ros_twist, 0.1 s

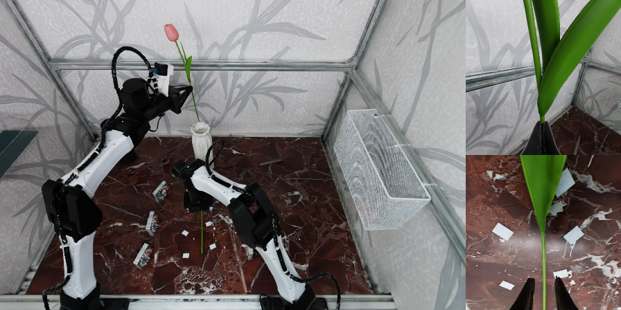R 314 2 51, -1 1 -100, 9 -100 -1, 24. L 570 29 407, 71 -71 -1, -70 -70 14, 2. Camera -102 -110 867, 64 -1 -76, 0 -100 1

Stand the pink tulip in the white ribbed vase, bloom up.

right_twist: {linear: {x: -0.012, y: 0.013, z: -0.082}, angular: {x: 0.00, y: 0.00, z: 0.00}}
right_gripper: {position: 0.023}
left_twist: {linear: {x: 0.015, y: 0.006, z: -0.041}, angular: {x: -0.01, y: -0.03, z: 0.00}}
left_gripper: {position: 0.000}
